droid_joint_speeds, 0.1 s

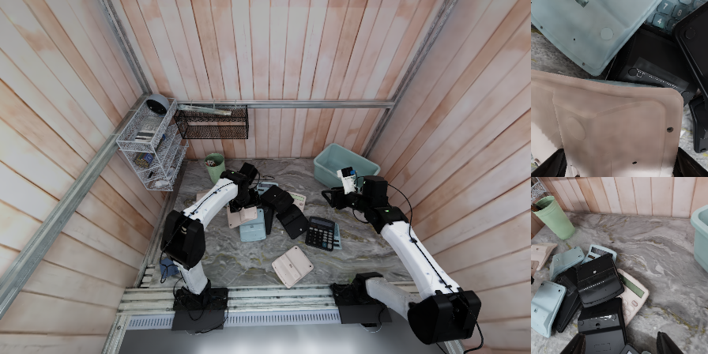R joints 5 61 52 -25 -27 1, 323 -203 248, 70 51 -50, 43 -86 -28, 51. L joints -27 102 87 -65 1 -39, 327 133 140, 16 -10 -98, 19 -97 13, 78. Camera -120 66 893, 63 -2 -78, -3 -100 0

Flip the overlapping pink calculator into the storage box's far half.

[0.12, 0.51, 0.65, -0.51, -0.59, -0.04, 0.43, -0.37, -0.17, 0.02, 0.89, -0.05, -0.76, 0.36]
